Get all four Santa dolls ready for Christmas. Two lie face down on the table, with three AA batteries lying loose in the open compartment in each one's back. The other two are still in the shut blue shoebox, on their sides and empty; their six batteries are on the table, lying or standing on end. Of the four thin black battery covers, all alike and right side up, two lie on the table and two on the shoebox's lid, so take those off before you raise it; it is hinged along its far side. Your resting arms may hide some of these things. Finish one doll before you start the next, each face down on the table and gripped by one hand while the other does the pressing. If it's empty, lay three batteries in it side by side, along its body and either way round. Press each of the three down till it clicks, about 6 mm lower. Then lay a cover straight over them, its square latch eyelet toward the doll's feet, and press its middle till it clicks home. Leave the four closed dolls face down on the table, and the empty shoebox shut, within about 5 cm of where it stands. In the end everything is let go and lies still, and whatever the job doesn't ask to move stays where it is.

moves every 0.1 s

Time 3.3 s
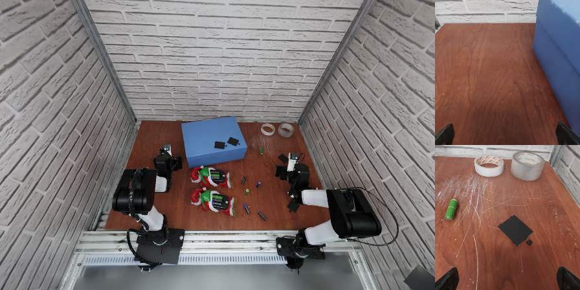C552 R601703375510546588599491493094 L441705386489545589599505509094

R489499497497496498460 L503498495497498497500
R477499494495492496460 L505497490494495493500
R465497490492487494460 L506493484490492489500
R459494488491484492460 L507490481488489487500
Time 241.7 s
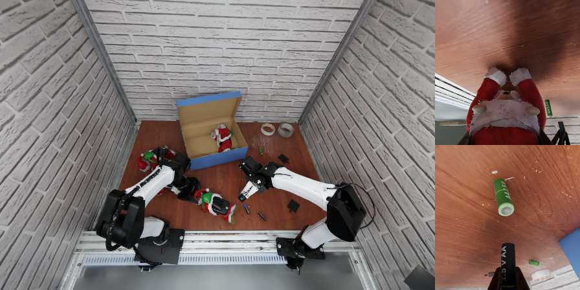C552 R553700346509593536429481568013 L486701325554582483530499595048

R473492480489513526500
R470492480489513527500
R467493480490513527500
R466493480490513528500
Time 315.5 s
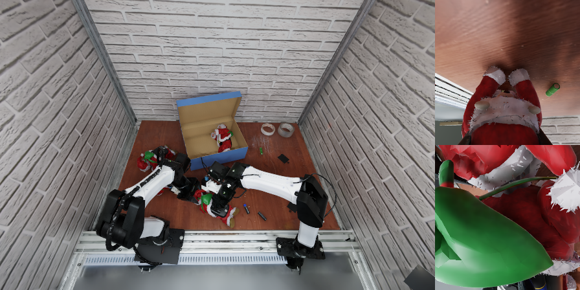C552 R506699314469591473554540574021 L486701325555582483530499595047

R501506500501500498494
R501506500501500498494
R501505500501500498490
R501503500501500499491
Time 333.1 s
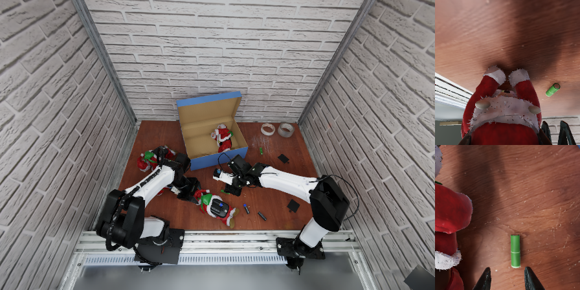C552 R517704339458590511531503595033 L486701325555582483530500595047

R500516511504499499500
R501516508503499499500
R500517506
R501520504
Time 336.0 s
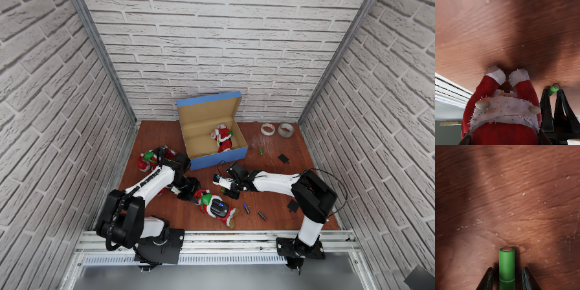C552 R518720342459590513530500595028 L486701325555582483530500595046

R499500500500500501492
R499500500500500500492
R500500499500500500492
R500500499499500500492
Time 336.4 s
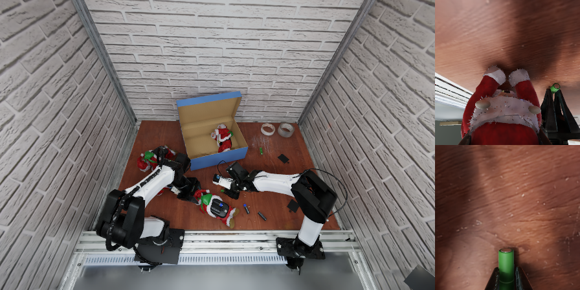C552 R518720342458590514530500595016 L486701325555582483530500595046

R500500499500500500492
R500500499500500500494
R500500499500500500495
R500500499500500500495
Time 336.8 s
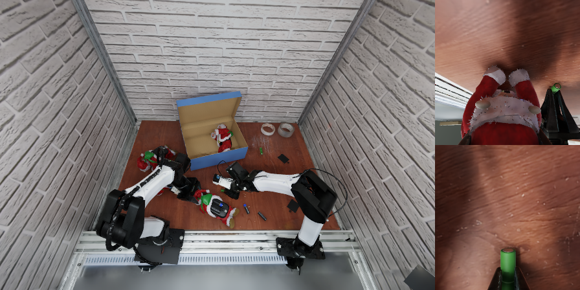C552 R518720342458590514530500595013 L486701325555582483530500595046

R500491499500500500506
R500482499
R500477499
R499472500
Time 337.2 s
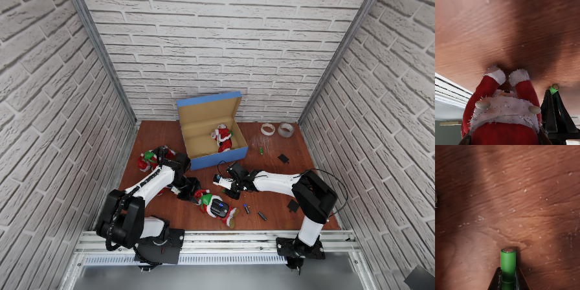C552 R519719341460591512530501595013 L486701325555582483530500595046

R497473502
R495476504502500503500
R495480504502500503500
R495482504502500503500
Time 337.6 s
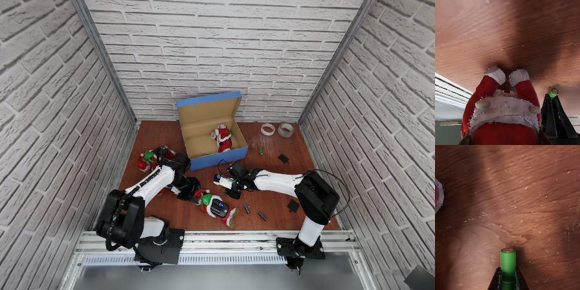C552 R519718340461591511530501595013 L486701325555582483530500595046

R494481505503500503500
R493481506503500503500
R493482506503500503500
R496488504502500503500
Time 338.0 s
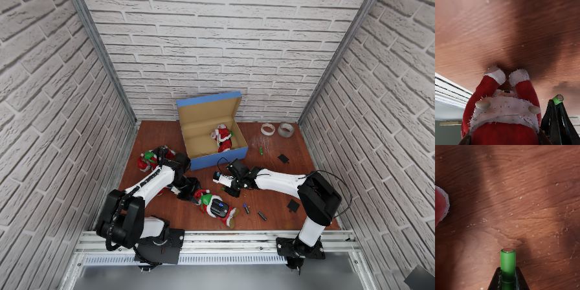C552 R518713342459590513530500595013 L486701325555582483530500595046

R499496500
R501501498
R501503498
R501503498
R501503498
R501503498
R501503498
R501503498
R501503499
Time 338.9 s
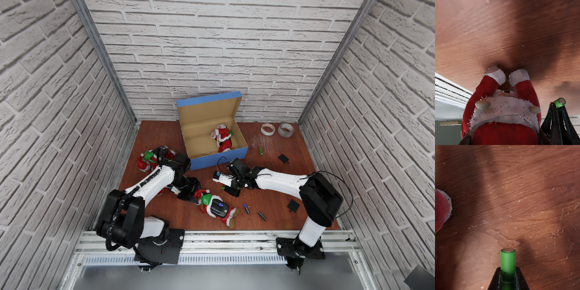C552 R518712342458590513530500595013 L486701325555582483530500595046

R501502499
hold
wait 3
R498490492501501501500
R496480483503502502500
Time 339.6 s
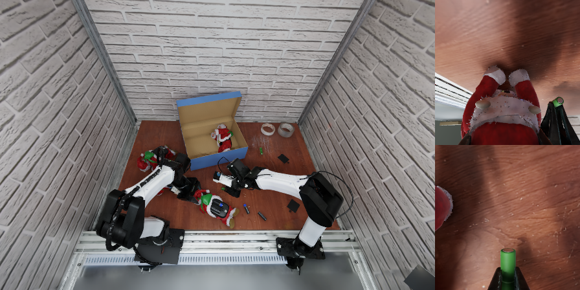C552 R518712341458590513530500595013 L486701325555582483530500595046

R495464472505504503500
R493452465507505504500
R492451461507507504500
R493456460506509502500
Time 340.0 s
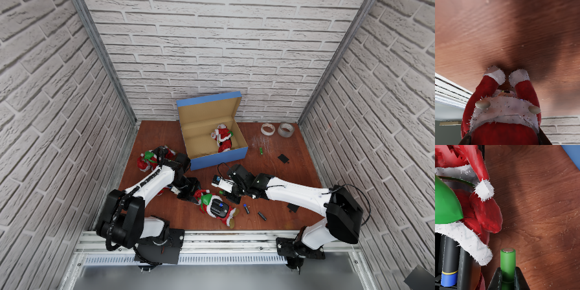C552 R514697329451585519531496595013 L486701325555582483530500595046

R491471463504510500500
R491482469503510499500
R493489482503510499500
R490491490504510501500
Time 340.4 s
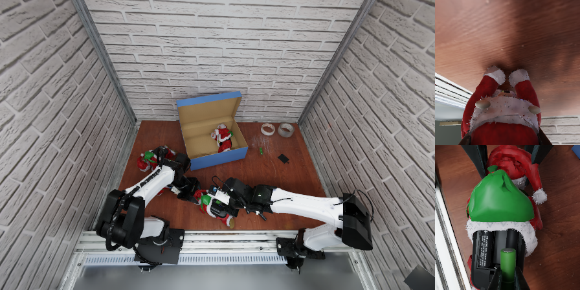C552 R510693316452585522534495594013 L486701325555582483530500595046

R487491495505509502500
R486491497505508503500
R488495504505506503500
R490499510505506502500
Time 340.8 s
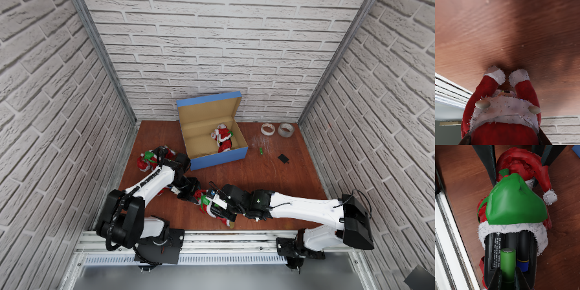C552 R508692313452584525538494593013 L486701325555582483530500595046

R491503512504505502500
R492506511504504501500
R493508510503503501500
R495509508503503500500
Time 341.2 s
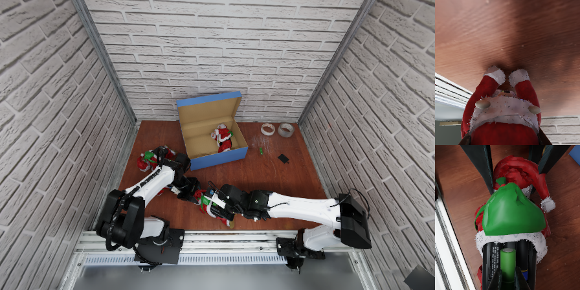C552 R507693314451583526539494592013 L486701325555582483530500595046

R496512507503503499500
R496510507503503499500
R497507507503503500500
R497504507503503500500
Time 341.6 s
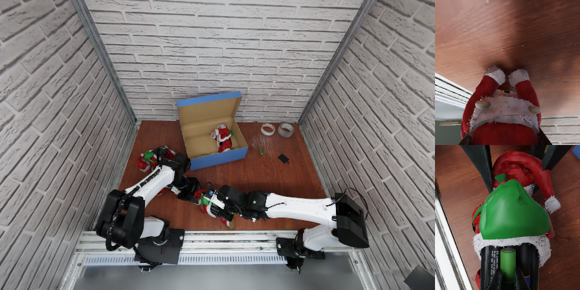C552 R506695315451583526539494592013 L486701325555582483530500595046

R498503506503503500500
R498502506503502500500
R498503506502502499500
R499503505502502499500
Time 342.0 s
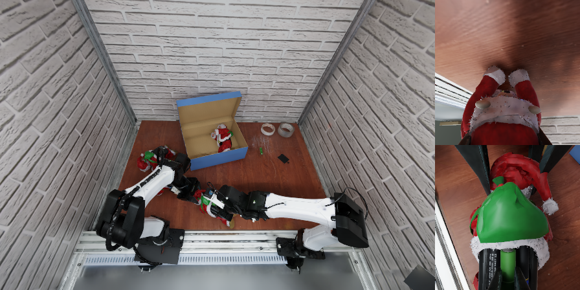C552 R506696315451583528539493592013 L486701325555582483530500595046

R499502503
R499499502
R499498501
R499498501
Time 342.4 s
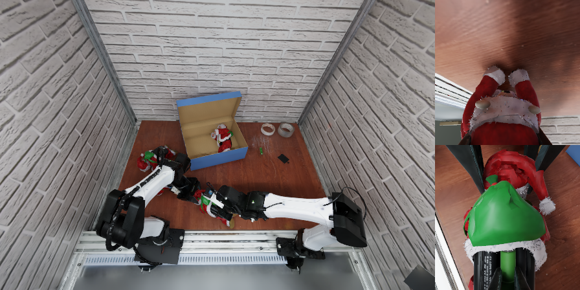C552 R506696316452583530541491591013 L486701325555582483530500595046

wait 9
R497498497
R496498495
R496498496
R496500496499501500500
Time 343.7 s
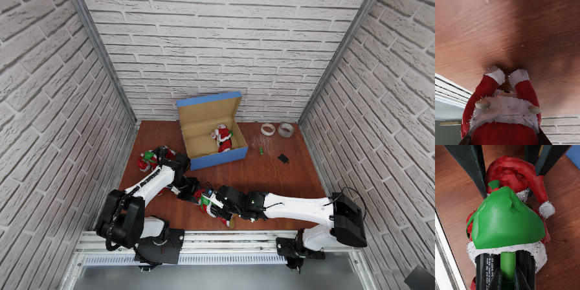C552 R505695316451582530541492591013 L486701325555582483530500595046

R498501497
R499501497
R500501498
R500501498
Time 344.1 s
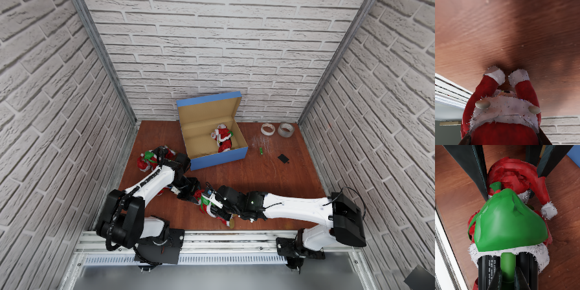C552 R504696316451582529542493591013 L486701325555582483530500595046

R500501498500501499514
R500501498500501499507
hold
R502502499
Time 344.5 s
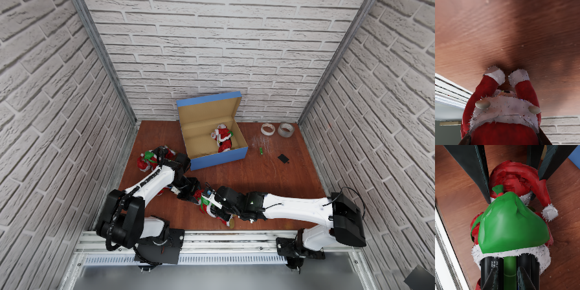C552 R504695315451582530542493590021 L486701325555582483530500595046

R502503500
R502502499
hold
R505488496
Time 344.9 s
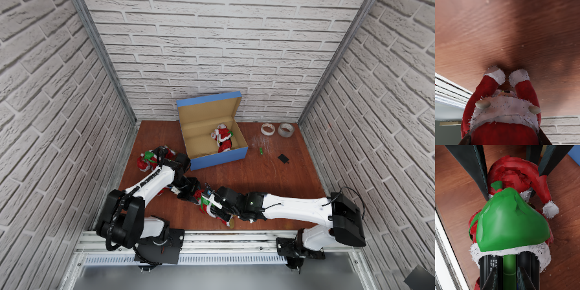C552 R505696315452583530543492590021 L486701325555582483530500595046

R509476493500500498500
R512473492497500492500
R514472493494501488500
R517485496491502482495
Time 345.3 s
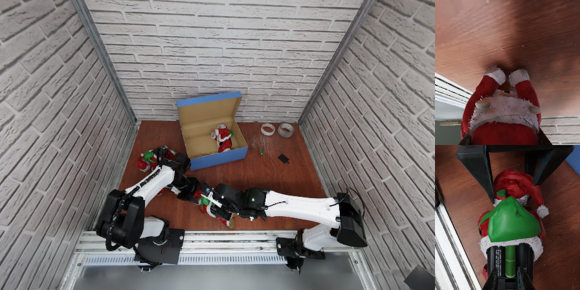C552 R504686314456585528542492590020 L486701325555582483530500595046

R521503496489503477495
R524518495488503475492
R524520493488502476493
R522513494490502482494
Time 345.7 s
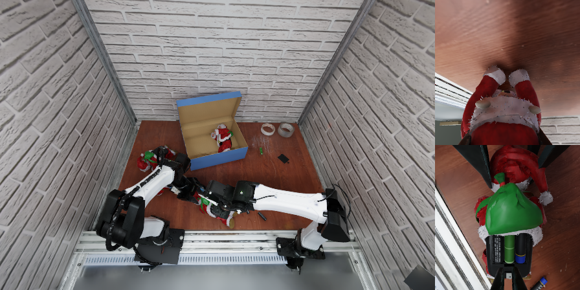C552 R507688313475594522542490590009 L486701325555582483530500595046

R517507495492502487495
R514505496494501491495
R511504497495501494500
R509504497496501497500
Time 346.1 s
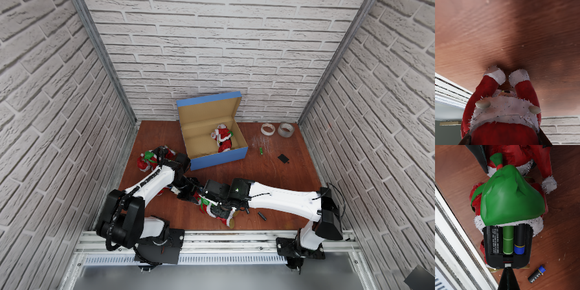C552 R509689313483597519542489590000 L486701325555582483530500595046

R507503498496501498500
R505503499497501499500
R504502499
R503502499
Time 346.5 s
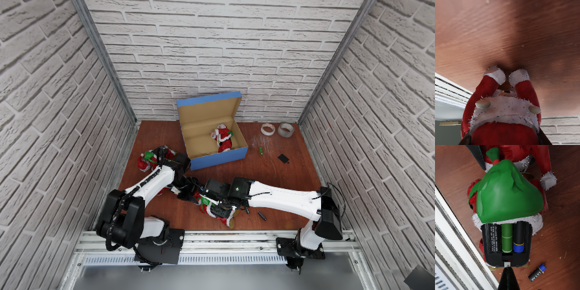C552 R510689313484597518543491590000 L486701325555582483530500595046

R502501498
R502501499
R502501500
R502501500
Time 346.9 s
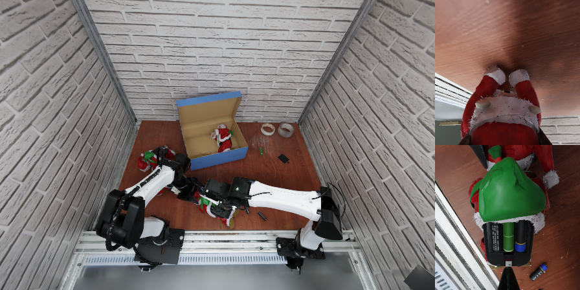C552 R510689312484597517543492590000 L486701325555582483530500595046

R502501500
hold
hold
hold
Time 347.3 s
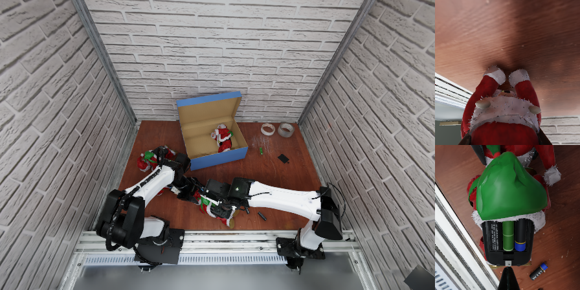C552 R510690312485597516543492590000 L486701325555582483530500595046

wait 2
R495500499502499504507
R489502498504498507507
R484503499506498511506
R478499501508499515500
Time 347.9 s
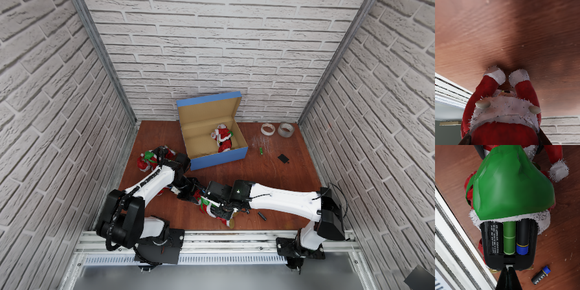C552 R511693312482597517543492590003 L486701325555582483530500595046

R474497502509499517500
R472495503510499518500
R476498506508500515500
R480502508507500511500
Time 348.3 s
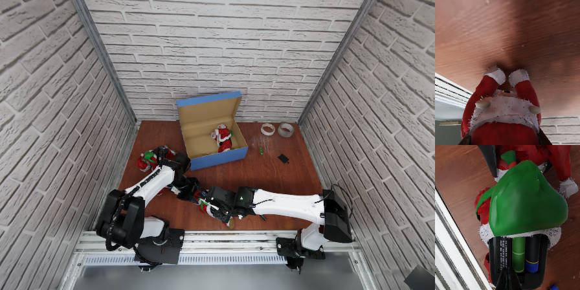C552 R507696311471593522542492590003 L486701325555582483530500595046

R484499508505501508500
R487496507504501506500
R490499506504500505500
R492504505503500504500
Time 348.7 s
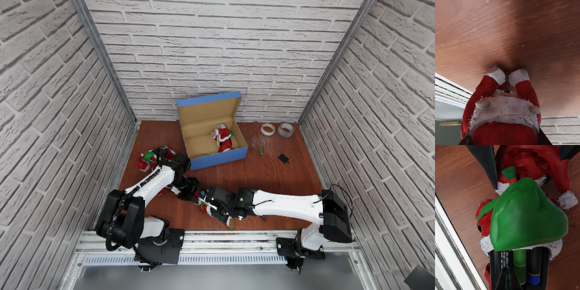C552 R505696312467591524543492590003 L486701325555582483530500595046

R493507505503500503500
R492506505503500503500
R493507504502500501500
R495510503
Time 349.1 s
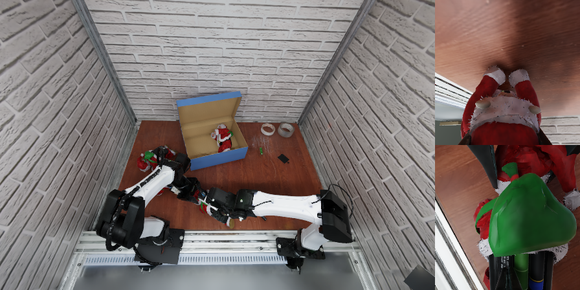C552 R504698312466591524543492590003 L486701325555582483530500595046

R500524502500500496500
R504538501499500493500
R504537501499500492500
R508547500498500490500
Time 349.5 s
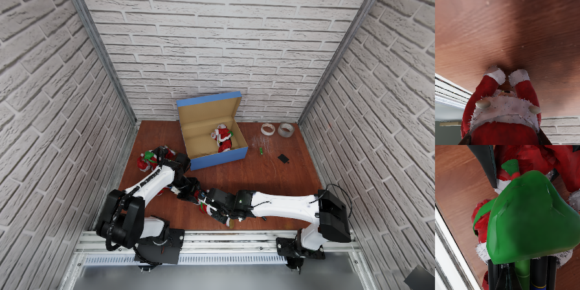C552 R504700313466591524543492590003 L486702325554582483530500595046

R512561499496500487500
R513562499496500486500
R513558499496500487500
R513558499496500487500
R506535498498500492500
R500513498500499496500
R497492497501499499500
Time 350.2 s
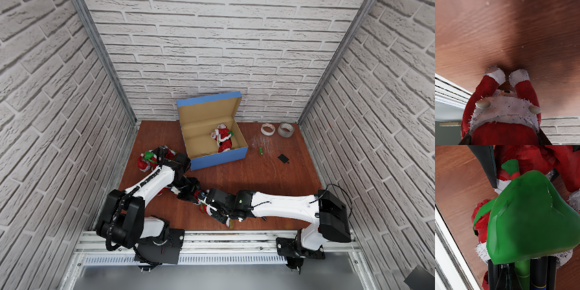C552 R504700313466591524543492590003 L486702325554582483530500595046

R495474497502499501500
R496471498
R495468499502500502500
R497476503503500503500
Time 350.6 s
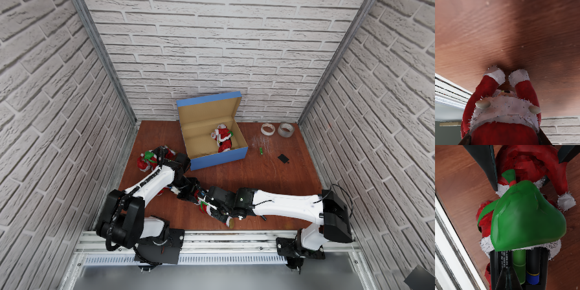C552 R504695312467591524543492590003 L486701325554582483530500595046

R500484508502500502500
R501492512
R500496513502500502500
R498499511502499502500
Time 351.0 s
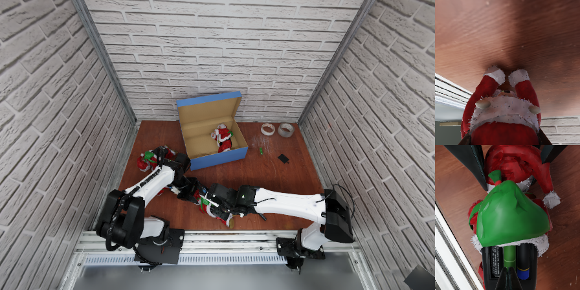C552 R506694315468591525545492589003 L486701325554582483530500595046

R495503506502498502500
R493506503502498503500
R493508503502498503500
R492509503502498503500
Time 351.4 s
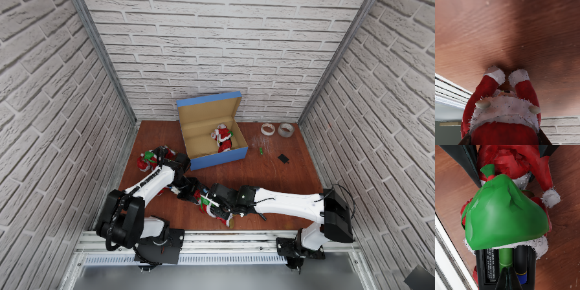C552 R506696315467591525544491589003 L486701325554582483530500595046

R491508504501498503500
R493509503501499501500
R495511502500499500500
R499525501499499496500
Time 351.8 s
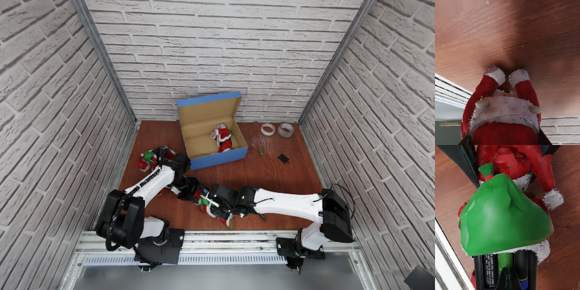C552 R506698316467591525544491589003 L486701325554582483530500595046

R503539500498499493500
R503537500498499493500
R507547499496499491500
R511561498495499488500
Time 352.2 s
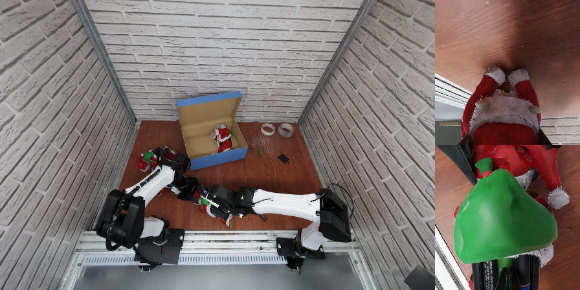C552 R506699316467591525544491589003 L486702325554582483530500595046

R512562498495499487500
R512558499496499488500
R512557499496500488500
R505535498497499492500
R498511498499498497500
R496491497501498500500
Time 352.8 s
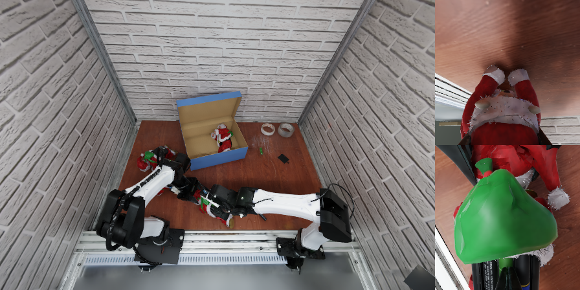C552 R506699316466591526544491589003 L486701326554582483530500596046

R494474497501498502500
R494470496
R494467497
R497475502501499503500
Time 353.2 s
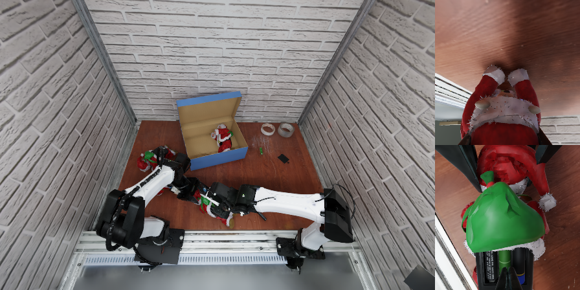C552 R506694316467591525544491589003 L486701325555582483530500595046

R500485506
R500493510
R499497512
R497500510502498502500
